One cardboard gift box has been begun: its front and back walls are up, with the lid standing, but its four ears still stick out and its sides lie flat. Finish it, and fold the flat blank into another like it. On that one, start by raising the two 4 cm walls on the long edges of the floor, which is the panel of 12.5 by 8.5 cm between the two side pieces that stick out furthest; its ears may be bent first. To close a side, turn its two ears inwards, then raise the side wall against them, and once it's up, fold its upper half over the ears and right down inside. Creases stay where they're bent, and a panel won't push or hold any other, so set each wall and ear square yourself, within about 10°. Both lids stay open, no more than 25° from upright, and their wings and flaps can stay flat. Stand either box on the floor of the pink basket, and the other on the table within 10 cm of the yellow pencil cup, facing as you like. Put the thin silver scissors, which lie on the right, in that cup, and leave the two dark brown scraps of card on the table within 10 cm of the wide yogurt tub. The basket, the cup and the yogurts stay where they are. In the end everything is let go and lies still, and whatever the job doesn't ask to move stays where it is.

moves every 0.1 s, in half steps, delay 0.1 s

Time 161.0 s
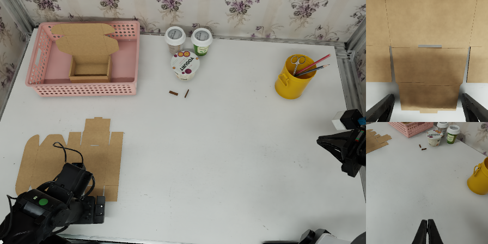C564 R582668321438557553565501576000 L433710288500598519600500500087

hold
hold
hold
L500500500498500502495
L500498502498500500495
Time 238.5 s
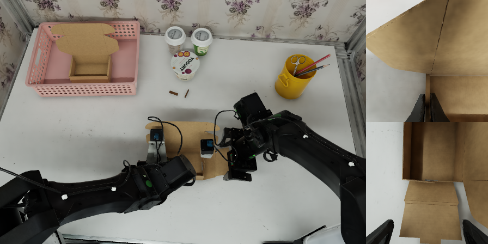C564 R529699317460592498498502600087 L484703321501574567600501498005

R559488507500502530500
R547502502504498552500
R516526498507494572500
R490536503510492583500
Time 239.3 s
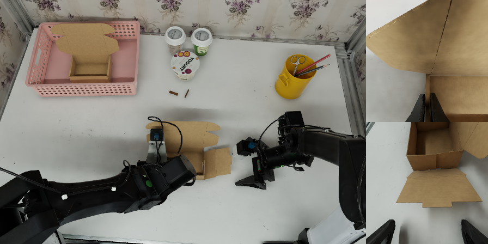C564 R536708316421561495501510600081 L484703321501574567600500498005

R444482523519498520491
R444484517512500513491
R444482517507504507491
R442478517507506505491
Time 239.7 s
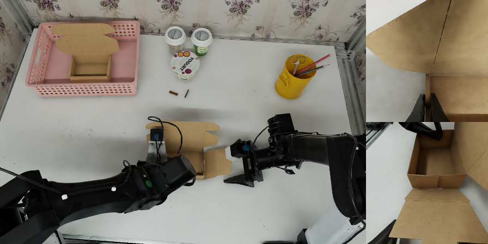C564 R528708316415553495497504600068 L484703321501574567600501498005

R440472517506506503491
R442472519508506503491
R454478520508508501491
R466484520508508499491
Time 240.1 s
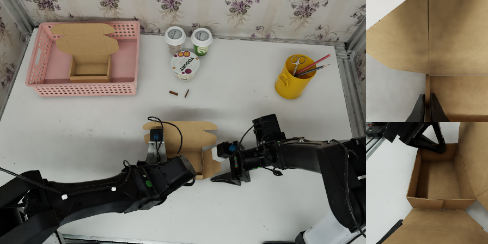C564 R518706315414551494496505600054 L483703321500574567600502498005

R480484521508508499491 L504498500
R489484522510508499494 L504498500
R504466520510506501500 L504498500
R516450516510506501500 L504498500
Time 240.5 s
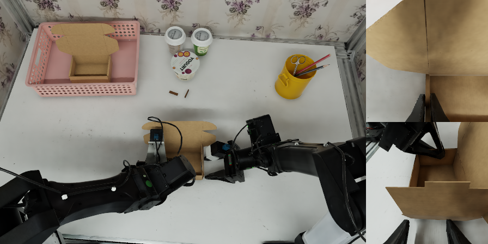C564 R516705315414552495498506600045 L483703321500574567600502498005

R514432514510504501500 L504498500
R506424513508504503500 L504498500
R479440513507502507500 L504498500
R461458511505502511500
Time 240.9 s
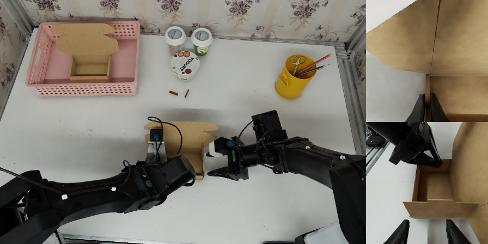C564 R517697316414551498499503600045 L483703321500574567600502498005

R451486510503502512500
R447502514505502511500
R462514517505504509500
R474516517505504505500
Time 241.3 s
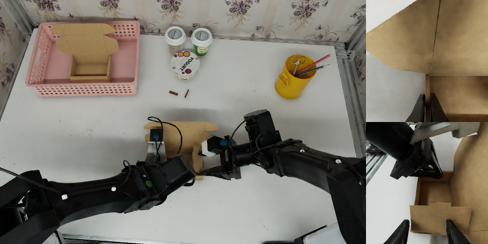C564 R510697315412548496498504600045 L483703321500574567600502498005

R484504518507504505500
R490496519509504505500
R492494517508504503500
R494496513508504501500
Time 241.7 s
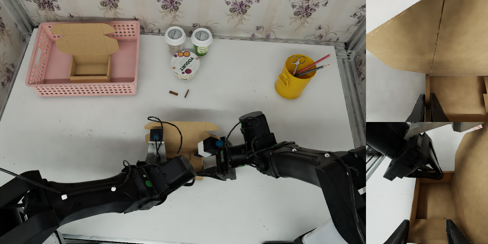C564 R509698316411546497499504600045 L484703321500574567600502498005

R495498511506504501500
R497498510506504501500
R497498512506502501500
R499498510
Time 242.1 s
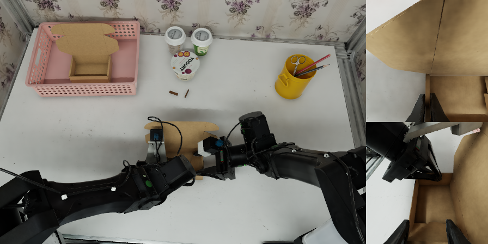C564 R508697316411545498499503600045 L484703321500574567600502498005

R499500508
R501500506
R500500504
hold
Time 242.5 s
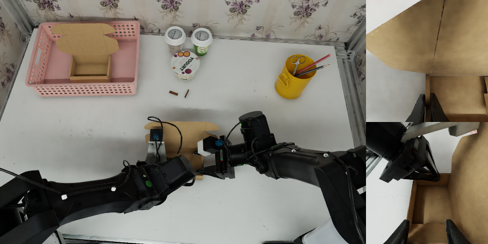C564 R508697317411545499500502600045 L484703321500574567600502498005

hold
L500498500500500498522
L500496500498500500522
R510486503499524488500 L500484500498500500514
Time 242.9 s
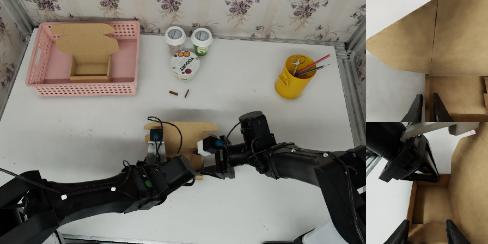C564 R508698317411546499500502600045 L484703321500574567600501498019

R520472502497548476500 L500472500
R523468507494580470500 L501448494
R522474517488604471500 L499432488
R528498533481622474500 L474450483500518502514
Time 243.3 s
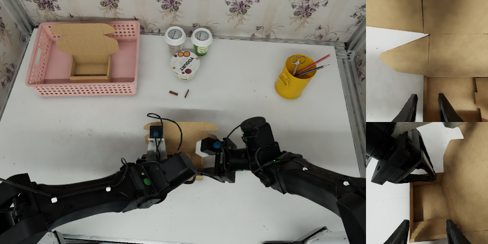C564 R509693315417554517519499598045 L485697321502574568600499498026

R538510544479636474500 L447480480502536504514
R544510547479636480505 L410508473507566507508
R548508543482632486505 L396518474511588507500
R546496545487626492500 L404508475516606502500
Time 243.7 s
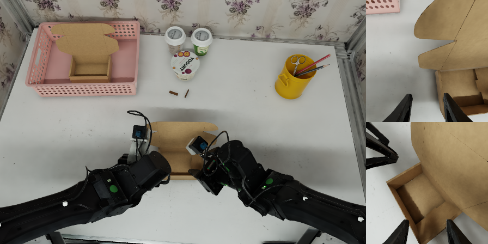C564 R509695316444568547565501576048 L473692318514572568599497484040

R543498541489622493500 L426496475520620498500
R544502531489620493500 L456494471520620498500
R545502521489618491500 L477502460518618500500
R546522513495588493500 L515508454510596501500
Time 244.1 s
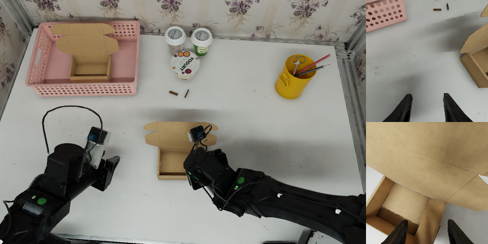C564 R510696320478575562595501532049 L451690319539566565587497451040

R547544506499558494500 L537512453506572497500
R548552500503532494500 L546504462503550496500
R534546500503518496500 L532500478503532496500
R519522506508512499495 L520502485502520498500
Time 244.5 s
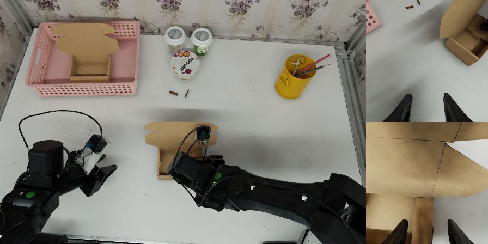C564 R514702320498578562600499505049 L452692315555565552569499428040

R509502509508508501495 L515504488500514498500
R507494509510506501491 L511504491500510498500
R511494507508506499491 L505504495
R511496507508506497491 L504504498
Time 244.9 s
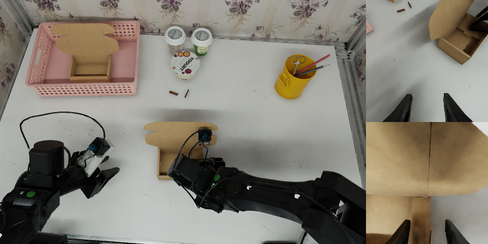C564 R514704320498578563600499503041 L454691314560564549564499423040

R513498505506506497492 L500504498
R510498503506504497495
R508500501
R506500499
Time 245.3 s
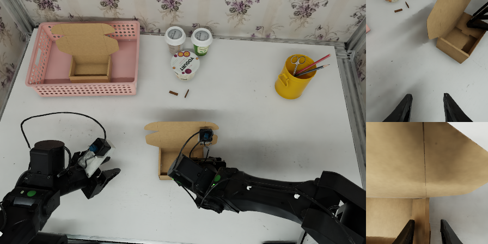C564 R515704321500576564600499501031 L454692313560564548563499422040

hold
hold
R498498500500500500495
R498498500500500500495
